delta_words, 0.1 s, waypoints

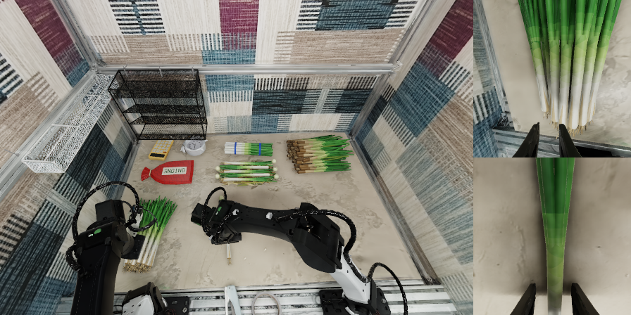R -44 784 256, 1 99 13, 99 -2 12, 36. L -350 689 194, -26 95 18, 96 28 -9, 21. Camera 798, -1 78 63, 100 1 0

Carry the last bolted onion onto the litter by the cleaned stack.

R left 1 down 1 away 1 close 26 L right 0 tipright 1 close 1
